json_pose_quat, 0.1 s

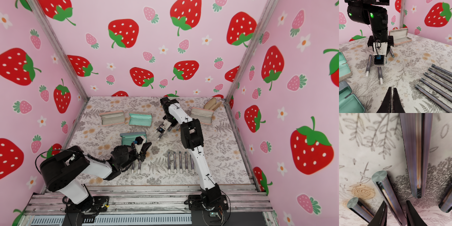R 485 -136 14, 15 -14 -98, 67 75 0, 28. L 273 7 118, 67 -72 -18, -73 -68 1, 3. Camera -148 -78 893, 65 -3 -76, -2 -100 3
{"right": {"position": [0.485, -0.136, 0.014], "rotation": [0.094, 0.355, 0.929, -0.037], "gripper": 0.028}, "left": {"position": [0.273, 0.007, 0.118], "rotation": [0.257, 0.704, -0.303, 0.588], "gripper": 0.003}}

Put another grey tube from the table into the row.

{"right": {"position": [0.486, -0.136, 0.014], "rotation": [0.095, 0.355, 0.929, -0.039], "gripper": 0.000}}
